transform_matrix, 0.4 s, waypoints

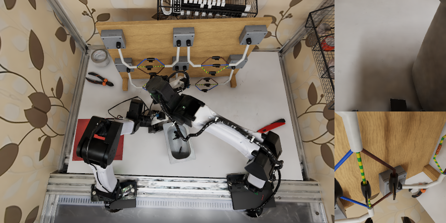R 410 92 257, 81 31 -50, -52 0 -85, 27. L 298 50 12, -2 -90 -44, -100 1 1, 52. Camera 66 55 886, 32 -1 -95, -6 -100 -1
right matrix: 0.259 -0.521 0.813 0.410 -0.952 0.004 0.306 0.092 -0.163 -0.853 -0.495 0.257; gripper: 0.027
left matrix: 0.003 -1.000 -0.017 0.298 -0.442 0.014 -0.897 0.050 0.897 0.010 -0.441 0.012; gripper: 0.052

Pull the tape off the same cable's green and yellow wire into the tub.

right matrix: 0.260 -0.518 0.815 0.410 -0.951 0.010 0.309 0.092 -0.168 -0.856 -0.490 0.257
left matrix: 0.013 -1.000 -0.001 0.296 -0.466 -0.005 -0.885 0.053 0.885 0.012 -0.466 0.001
